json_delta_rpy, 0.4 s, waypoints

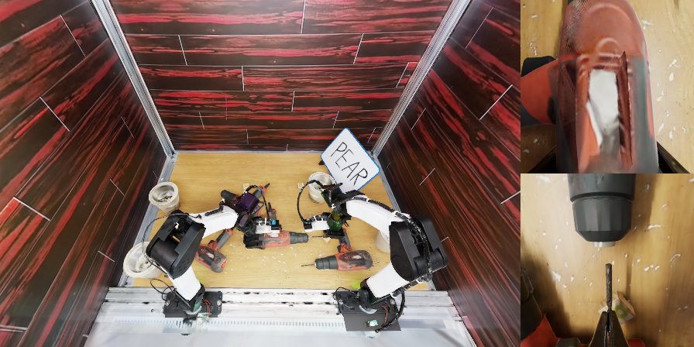R 232 -196 47, -8 16 -98, 100 0 -8, 3. L 224 59 35, -7 -50 -86, -100 3 6, 69. Camera -134 62 897, 63 0 -78, 0 -100 -1

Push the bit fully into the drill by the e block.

{"right": {"position": {"x": -1.1, "y": 3.5, "z": -0.5}, "rotation": {"roll": -0.5, "pitch": 0.1, "yaw": -0.5}, "grip": 0.00}, "left": {"rotation": {"roll": 0.0, "pitch": 0.0, "yaw": 0.1}, "grip": 0.30}}
